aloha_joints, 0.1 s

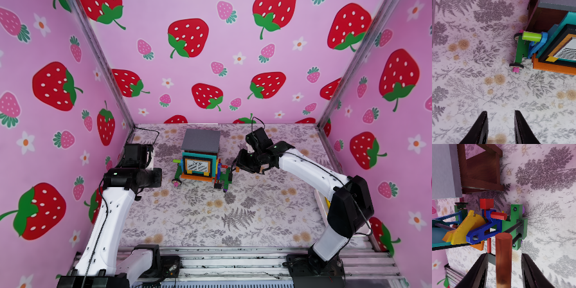R joints 33 99 82 -41 -12 49, 354 -34 166, 33 47 -82, -13 -83 -54, 40. L joints -1 62 65 -62 -1 0, 264 301 219, 49 0 -87, -1 -100 0, 29. Camera -122 61 885, 64 0 -77, -1 -100 -1
[-0.014, 1.077, 1.136, -1.080, -0.010, -0.008, 0.31, 0.579, 1.720, 1.427, -0.719, -0.210, 0.855, 0.43]

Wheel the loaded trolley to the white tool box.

[-0.014, 1.077, 1.136, -1.080, -0.010, -0.008, 0.31, 0.579, 1.720, 1.427, -0.718, -0.209, 0.856, 0.00]
